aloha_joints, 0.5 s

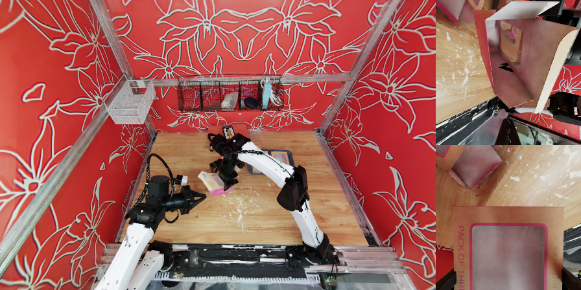R joints 47 127 129 -84 -18 104, 277 62 165, -13 34 -93, -84 -54 -8, 90. L joints -12 42 36 -33 50 -60, 182 131 213, 32 -86 -40, 18 -36 91, 0. Camera -135 55 868, 67 1 -74, -3 -100 -4
[-0.217, 0.740, 0.627, -0.568, 0.870, -1.054, 0.00, 0.820, 2.223, 2.259, -1.459, -0.318, 1.821, 0.97]

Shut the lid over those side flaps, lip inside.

[-0.217, 0.757, 0.626, -0.515, 0.853, -1.063, 0.00, 0.807, 2.238, 2.257, -1.533, -0.174, 1.971, 0.93]
